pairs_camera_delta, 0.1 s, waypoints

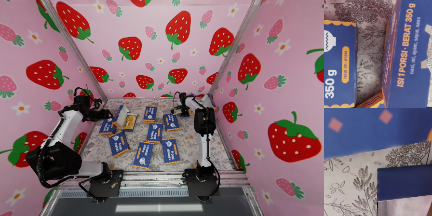R 200 63 918, 10 52 85, -2 -85 52, 31. L -401 64 718, 20 20 96, 96 -21 -15, 73. Camera 800, 0 -64 -77

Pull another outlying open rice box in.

R: position x=+0 y=+3 z=+4 rotation rx=-0.5 ry=+0.0 rz=+0.2 grip=-1 | L: position x=-59 y=+9 z=+27 rotation rx=-12.2 ry=-9.7 rz=+5.8 grip=+1
